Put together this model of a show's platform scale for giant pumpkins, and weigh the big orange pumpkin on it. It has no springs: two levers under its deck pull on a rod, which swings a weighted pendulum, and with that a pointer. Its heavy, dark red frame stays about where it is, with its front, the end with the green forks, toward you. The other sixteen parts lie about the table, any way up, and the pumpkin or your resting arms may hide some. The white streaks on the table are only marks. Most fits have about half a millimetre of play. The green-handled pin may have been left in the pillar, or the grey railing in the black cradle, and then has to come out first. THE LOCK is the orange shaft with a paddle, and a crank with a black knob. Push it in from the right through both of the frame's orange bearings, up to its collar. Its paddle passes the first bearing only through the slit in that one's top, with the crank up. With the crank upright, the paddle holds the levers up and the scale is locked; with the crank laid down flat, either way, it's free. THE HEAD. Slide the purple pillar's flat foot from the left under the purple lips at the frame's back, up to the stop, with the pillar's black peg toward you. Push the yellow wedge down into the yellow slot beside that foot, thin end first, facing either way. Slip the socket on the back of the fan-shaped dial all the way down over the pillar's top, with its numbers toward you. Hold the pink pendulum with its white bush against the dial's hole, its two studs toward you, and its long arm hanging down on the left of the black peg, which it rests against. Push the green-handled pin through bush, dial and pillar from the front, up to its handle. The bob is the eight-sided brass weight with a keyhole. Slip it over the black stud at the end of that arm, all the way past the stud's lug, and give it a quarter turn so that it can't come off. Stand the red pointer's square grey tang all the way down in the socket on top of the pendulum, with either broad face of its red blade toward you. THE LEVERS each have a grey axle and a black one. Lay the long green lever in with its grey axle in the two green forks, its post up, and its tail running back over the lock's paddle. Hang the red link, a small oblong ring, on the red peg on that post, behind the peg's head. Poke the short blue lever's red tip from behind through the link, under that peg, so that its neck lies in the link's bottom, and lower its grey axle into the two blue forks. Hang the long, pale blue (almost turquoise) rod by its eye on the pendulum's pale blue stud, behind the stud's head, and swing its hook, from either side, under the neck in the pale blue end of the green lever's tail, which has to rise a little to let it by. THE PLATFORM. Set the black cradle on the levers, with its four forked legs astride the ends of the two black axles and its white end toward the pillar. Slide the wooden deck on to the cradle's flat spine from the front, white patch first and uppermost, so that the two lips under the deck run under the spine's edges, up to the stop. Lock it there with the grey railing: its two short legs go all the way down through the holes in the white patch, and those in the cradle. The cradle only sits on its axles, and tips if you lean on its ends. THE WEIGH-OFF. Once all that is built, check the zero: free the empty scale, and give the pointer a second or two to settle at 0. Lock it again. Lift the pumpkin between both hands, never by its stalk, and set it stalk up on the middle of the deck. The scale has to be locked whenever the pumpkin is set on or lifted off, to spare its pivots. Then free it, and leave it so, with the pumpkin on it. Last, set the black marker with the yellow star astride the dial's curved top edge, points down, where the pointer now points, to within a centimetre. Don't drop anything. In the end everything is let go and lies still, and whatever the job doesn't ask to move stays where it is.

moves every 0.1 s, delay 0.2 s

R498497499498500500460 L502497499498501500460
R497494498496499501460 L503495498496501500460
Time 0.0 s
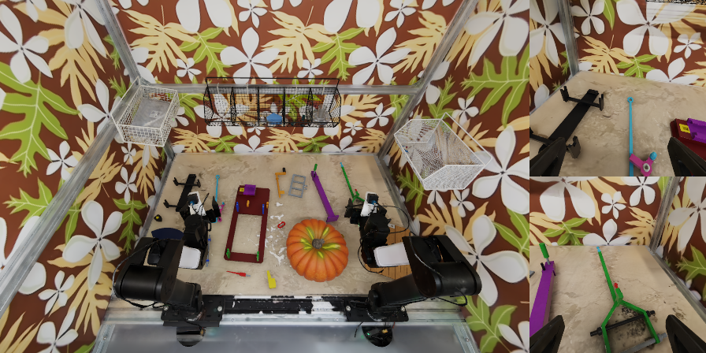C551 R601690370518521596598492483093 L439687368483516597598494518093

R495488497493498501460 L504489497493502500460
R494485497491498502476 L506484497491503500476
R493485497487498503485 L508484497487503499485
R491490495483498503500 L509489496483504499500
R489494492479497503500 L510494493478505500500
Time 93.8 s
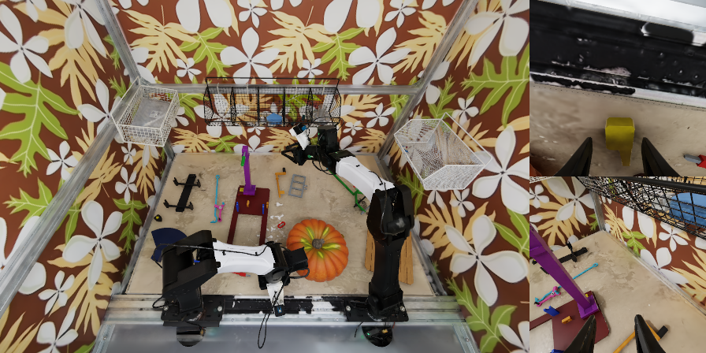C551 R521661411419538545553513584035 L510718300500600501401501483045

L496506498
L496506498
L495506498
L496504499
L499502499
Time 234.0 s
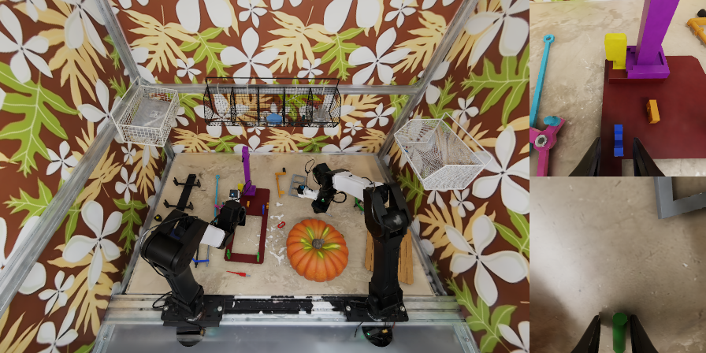C551 R562720376493600503548500588027 L471714373507559580600501491029

L503490511506500498500
L502490511506500498500
L503490511506500499500
L502492510505500499500
L501494508503499499500
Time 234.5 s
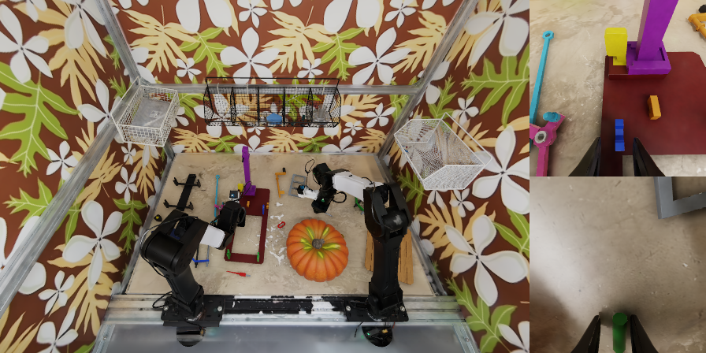C551 R562720376493600503548500588027 L472713373507558581600500491029

L501497506
L500498505
L500500502
hold
hold
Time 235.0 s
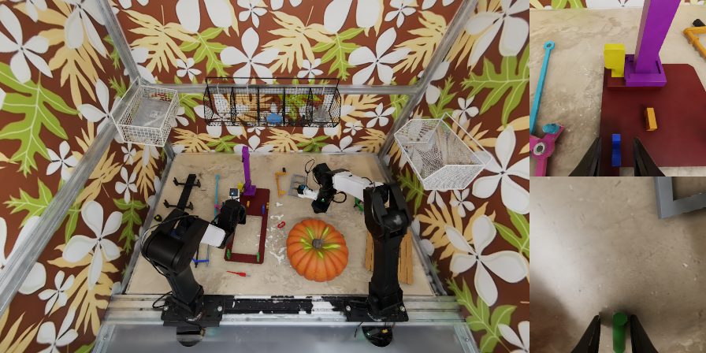C551 R562720376493600503548500588027 L472711375508556583600499491029

hold
R500494500 L500492497500500501520
R500489500 L501483494500501501520
R501483500 L501475492500501501511
R502478500 L500468491
R502475499 L498474489496500501500
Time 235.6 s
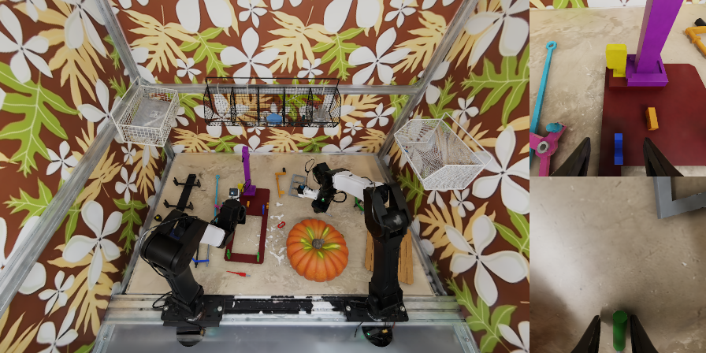C551 R562719377493600503548501588027 L472708375507555583600500492049

R502473498 L497484486490500502500
R502478499 L494491481484501504500
R502485498 L491494477480501504500
R502491498 L485496470475502504500
R501494499 L480497466471502504500
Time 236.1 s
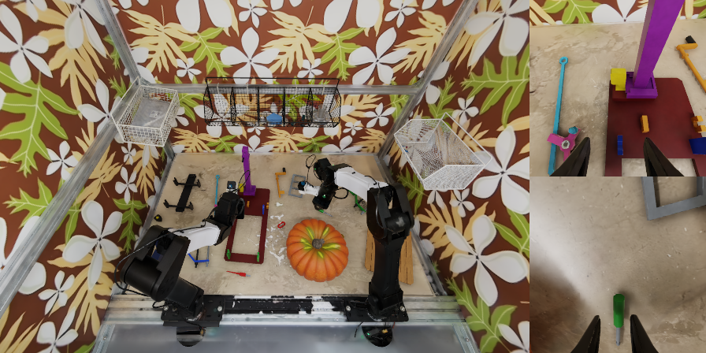C551 R562713377493600503548501588027 L471697373506559580600501492049

R501493500 L474500461468503504500
R501493500 L472503458467504504500
R501494501 L467507454465505505500
R501495501 L465509452465506504500
R501498500 L463509453466506504500
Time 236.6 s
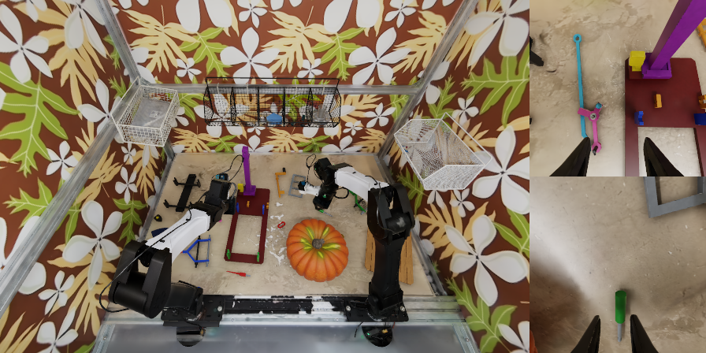C551 R562712376493600502548501588027 L462692368502578563600502494049

L464511453466507503500
L476513459472507502500
L476514460473507501500
L474512460473507500500
L476509466476506500500
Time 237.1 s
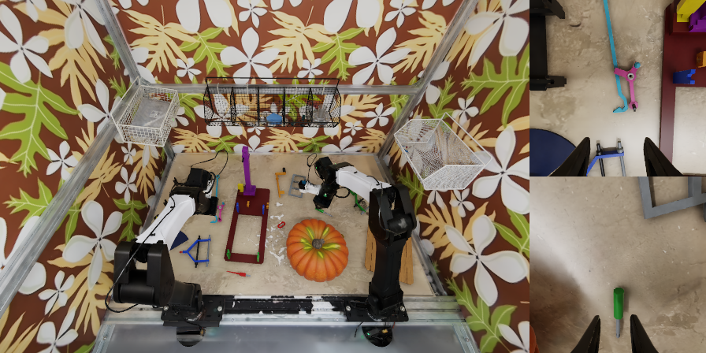C551 R562711376493600504548500588027 L445692358498594533600506492049

L473508466477506500500
L473508464476506499500
L475507466477506499500
L472508465476505499500
L472508463476506500500
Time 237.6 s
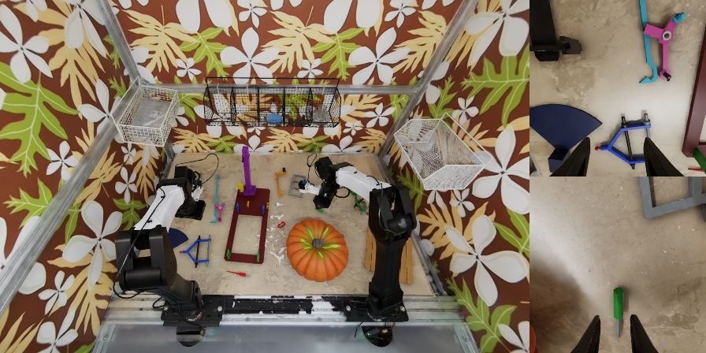C551 R562711376493600504548500588027 L430695351496599510599505490049

L473507464477505500500
L471508463476504500500
L470507463476505500500
L473506464477504500500
L473506462476504500500
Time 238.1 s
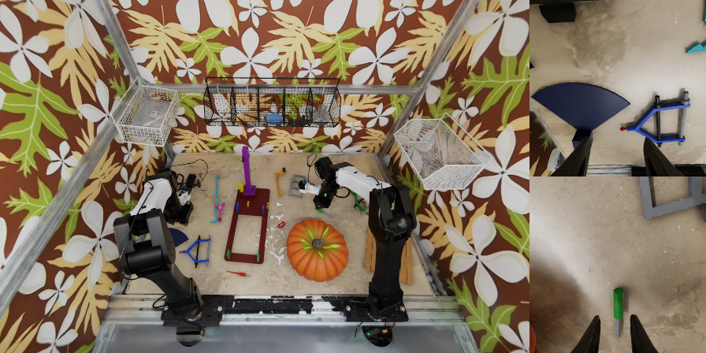C551 R562711376493600504548500588027 L416699345494599489599505487049

L475505461475504500500
L476505462476504499500
L487501468481504498500
L492499470483504498500
L494498472484503498500
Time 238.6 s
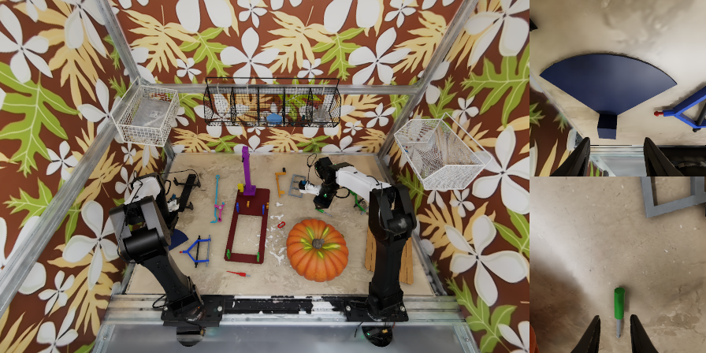C551 R562711376493600503548500588027 L403704337490595469599506485049

L494499472483502497500
L495500472484501497500
L498498475486502496500
L502497477488502496500
L504498478489502496500
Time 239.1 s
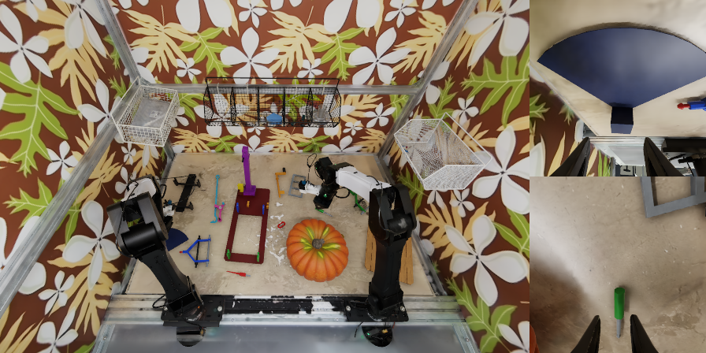C551 R562711376493600503548500588027 L398705333488591460598506483049

L505500478490501496500
L506502477490501496500
L506504477490500495500
L508504478490501495500
L509502480491501495500
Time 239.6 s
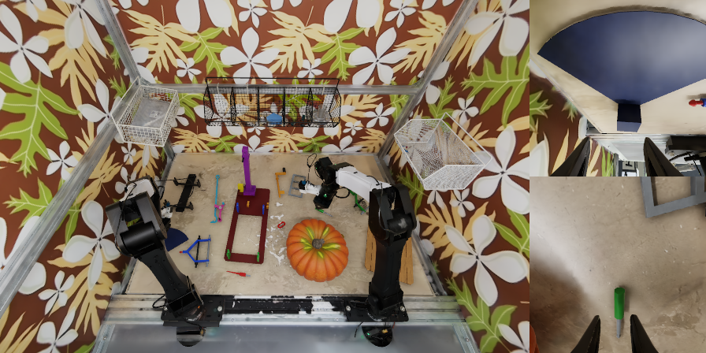C551 R562711376493600503548500588027 L396706331486590458598507482049

L510500481492501495500
L510500482492501495500
L510499482492500495500
L510499482492500495500
L509498484492500495500
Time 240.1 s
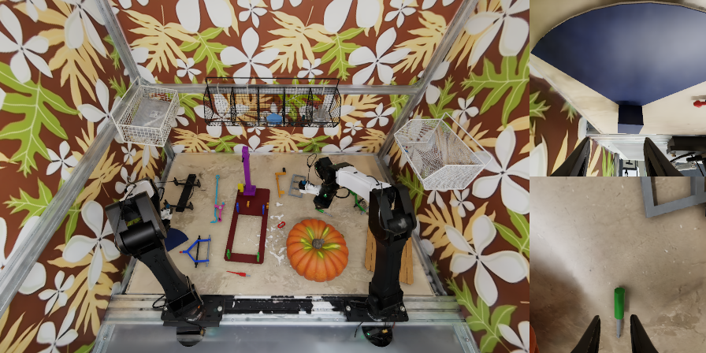C551 R562711376493600503548500588027 L396707331487589457598506482049

L508498486494500496500
L506498491496500497500
L504499494497500498500
L501498498
hold
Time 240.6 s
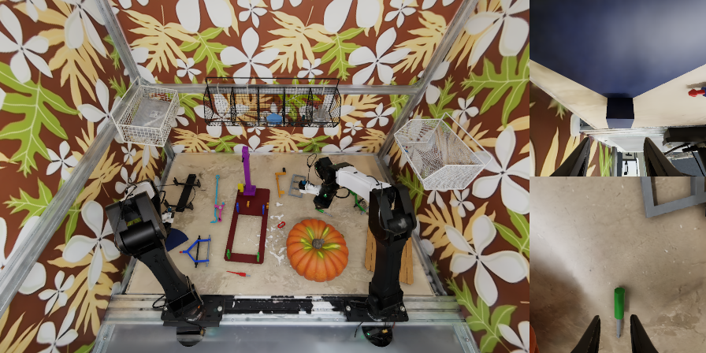C551 R562711376493600503548500588027 L398707327490587452598501481049

hold
L499500503
L499500503
L499500503
L499500503
L499500503
L499500503
L499500502
hold
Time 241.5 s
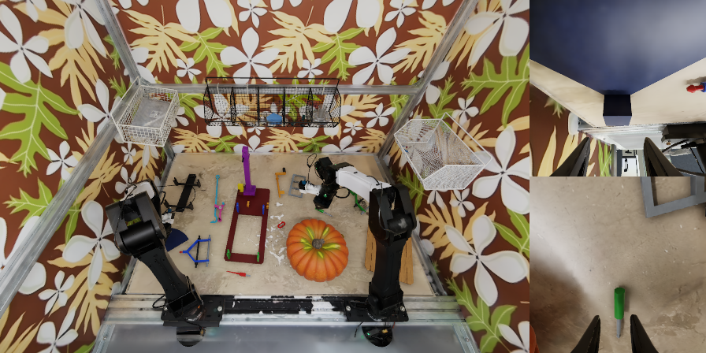C551 R562711376493600503548500588027 L398706326490586451598500481049

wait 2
L500507497
L499512494
L499515492
L499515491
L499513493
L499512494
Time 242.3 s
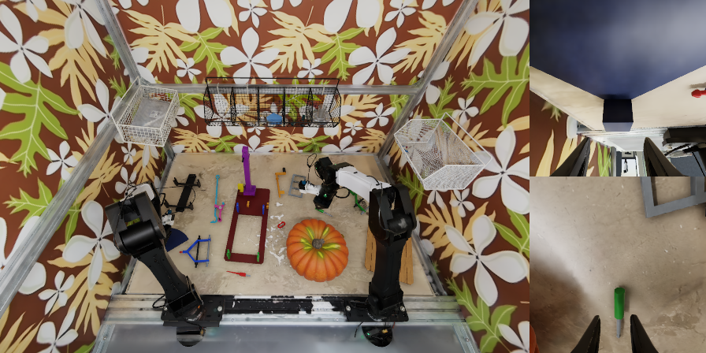C551 R562711376493600503548500588027 L398709325491587451598500482049

L499512494
L498511493
L498511493
L498510493
L499508495
